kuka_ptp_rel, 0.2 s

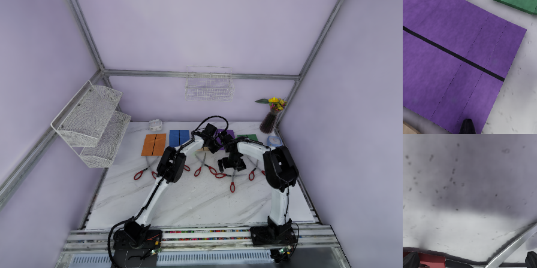R joints 24 115 81 -57 -1 19, 326 -151 21, -4 0 -100, 10 -100 -1, 94. L joints -35 152 131 -34 17 23, 495 -98 17, 28 -56 -78, -89 -46 0, 0. Camera -146 67 867, 67 -5 -74, -4 -100 4

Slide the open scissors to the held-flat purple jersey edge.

R: PTP_REL {A1 0.02, A2 -0.11, A3 0.06, A4 -0.17, A5 0.00, A6 -0.02}
R: GRIP(94.8)
